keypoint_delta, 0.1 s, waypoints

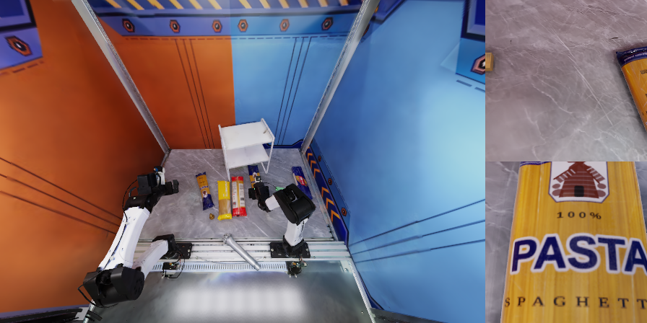R 93 877 493, -11 63 77, 99 0 15, 89. L -412 679 409, -10 69 72, 99 -1 14, 96. Camera 890, 0 76 65, 100 1 0

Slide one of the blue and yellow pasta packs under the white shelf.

R502505502496499501505499501 L499500501500502498500501499
